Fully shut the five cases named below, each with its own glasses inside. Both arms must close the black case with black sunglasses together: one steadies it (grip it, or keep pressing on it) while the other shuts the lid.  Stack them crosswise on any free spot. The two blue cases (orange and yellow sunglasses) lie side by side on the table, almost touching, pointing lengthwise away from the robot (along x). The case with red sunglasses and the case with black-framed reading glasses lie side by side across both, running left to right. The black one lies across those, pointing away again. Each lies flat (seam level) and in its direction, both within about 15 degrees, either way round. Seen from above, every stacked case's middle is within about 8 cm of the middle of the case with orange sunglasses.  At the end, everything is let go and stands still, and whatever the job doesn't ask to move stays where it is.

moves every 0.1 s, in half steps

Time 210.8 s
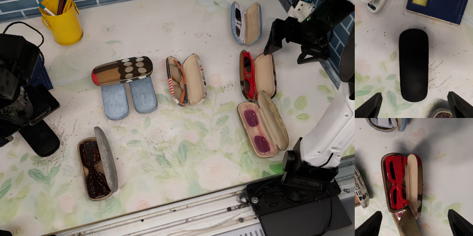C560 R567648380468594512594533494089 L416652338479595523571499570089

R500504492
R497504495
R497504495
R497504495
R497504495
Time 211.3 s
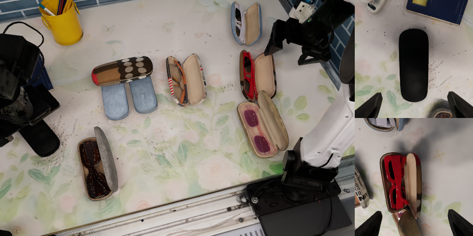C560 R567648380468594513594533493089 L416652338479595523571499570089

R497502495
hold
hold
hold
hold
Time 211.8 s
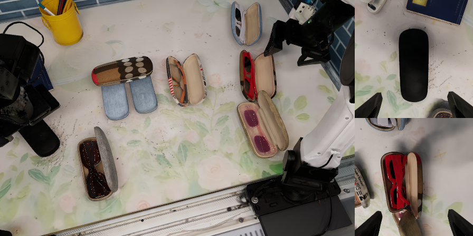C560 R567648380467593514594534493089 L416652338479595523571499570089

hold
R498516500500500498460
R498530500501500496460
R496546501501498494476
R497550505504498491500
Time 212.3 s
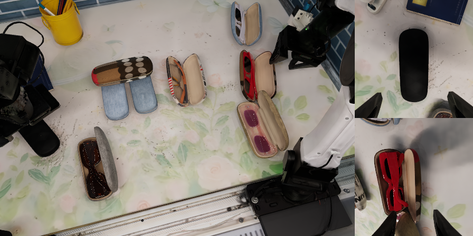C560 R566653378467594513594534492048 L416652338479595523571499570089

R498546510507498489500
R499532512506496491500
R500526516504496491500
R500524516504498493500
R497530512502498492500
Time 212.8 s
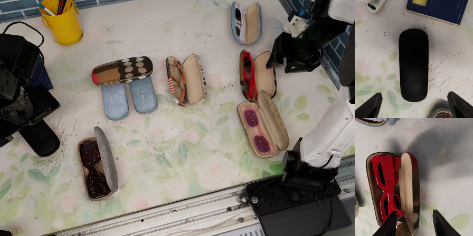C560 R566658379469594517595532494047 L416652338479595523571499570089

R497534505498498493500
R497534505498498493500
R499534506497498495500
R497536503495498495500
R497530503495498495500
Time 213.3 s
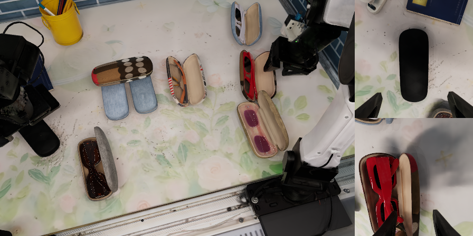C560 R565661380470594518595532495047 L416652338479595523571499570089

R499524504495498495500
R500520502495498495500
R500518500495498495500
R500518498495498495500
R500518498495498495500
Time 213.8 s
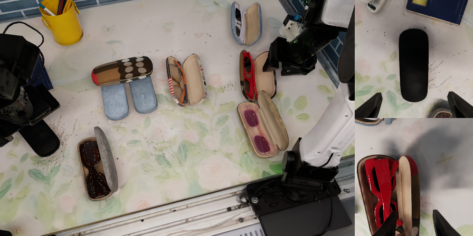C560 R565662381471594518595531495047 L416652338479595523571499570089

R500516498495498497500
R500510498
R500504498
hold
hold
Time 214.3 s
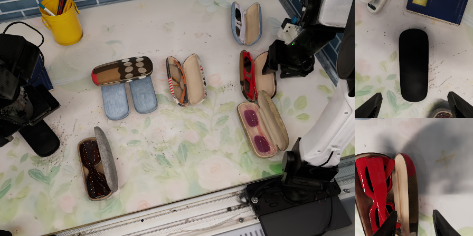C560 R565664380472595516596529495047 L416652338479595523571499570089

hold
R497502497500500500460
R493504494500502500460
R493504494500502500475
R493502494500502500490
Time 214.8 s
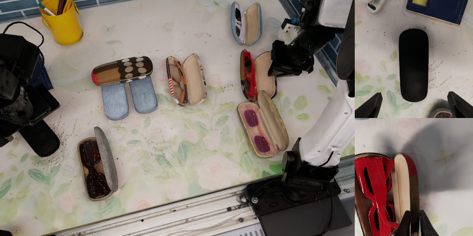C560 R565664380472595516596529494011 L416652338479595523571499570089

R493502494500500502490
R493502494500500502490
R493502496
R493502496
R493502496
R493502496
R493502496
R493502494
R497500503
R500496510
R501494515
R501494521
R502496525
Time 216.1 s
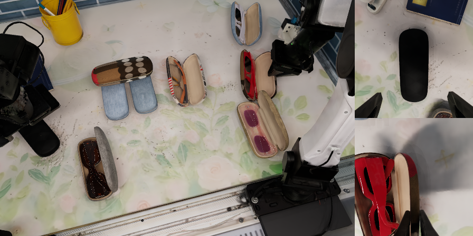C560 R565664380472595514596529493011 L416652338479595523571499570089

R501496531
R502496535
R502496535506498501490
R502494532506498500490
R502494525506498500490
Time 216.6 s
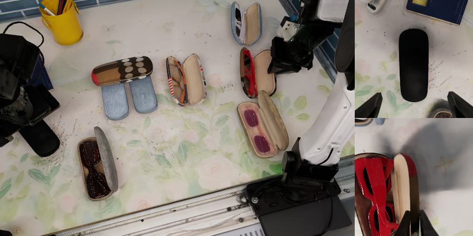C560 R565664383472595513595529493011 L416652338479595523571499570089

R502494523
R502494523
R502494523
R501494523
R501494519
R501494513
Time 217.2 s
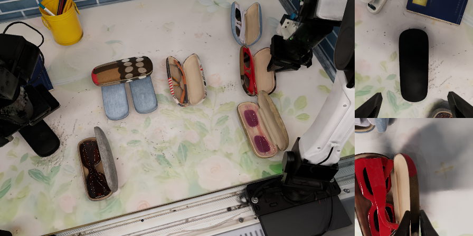C560 R565664385472595515596529494011 L416652338479595523571499570089

R502494507
R501494504
R500496500
hold
hold
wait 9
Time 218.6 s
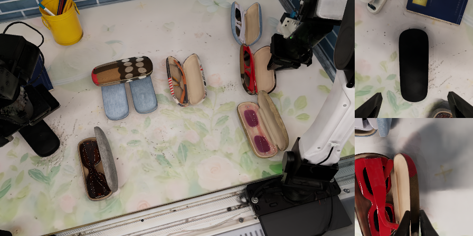C560 R565664385472595516596529495011 L416652338479595523571499570089

hold
R500498500500502502540 L497516503
R500498500500502500540 L492534508
R486498505500500516540 L486560515
R475498508500500527540 L482578516498502501500
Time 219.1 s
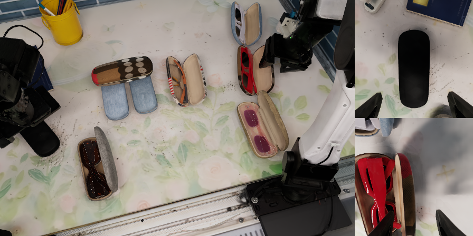C560 R564664386469594516595532495065 L415656339478595523570499571089

R473498510500500527534 L487566517
R473504510497500528515 L491556520
R476510506495500528500 L492544523504504499500
R478510507496500526500 L491546518
R480510505496500524500 L493544513
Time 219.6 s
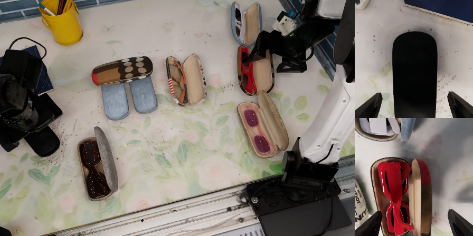C560 R559663387455588516589546495089 L412665342478595523571500571089

R482508506497500520500 L495538511
R482508506497500520500 L498528508
R482510508497500522500 L499520504
R482510508497500522500 L500516500
R481512510498500524500 L499516496
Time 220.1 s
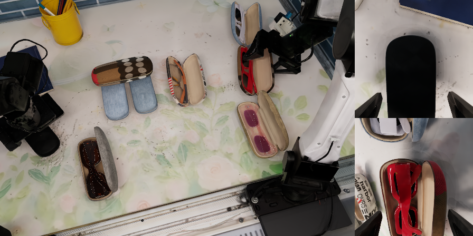C560 R556664388445582515583556495089 L412668344478594525571498570089

R482510508499500522500 L500516494
R488508507500500516500 L500514494
R492508506500500510500 L501508496
R497506505500502506500
R499508506
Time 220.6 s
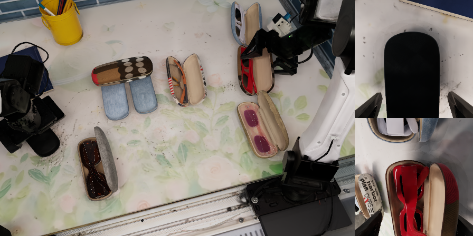C560 R554664389440579515579561495089 L412670343479595523572499570089

R501510504
R501510502
R502510500
R500508500
hold
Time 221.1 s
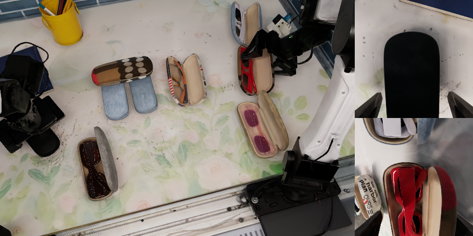C560 R554665389439578515578562495089 L412670343479595523572499570089

hold
hold
hold
hold
hold
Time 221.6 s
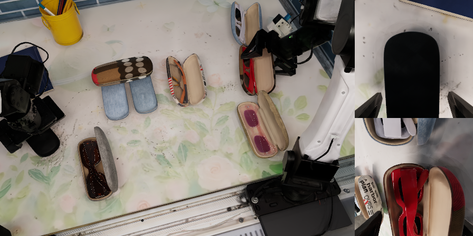C560 R554665389439578515578563494089 L412670343479595523572499570089

hold
R492504498
R482506498500502500500
R478506497
R475508494
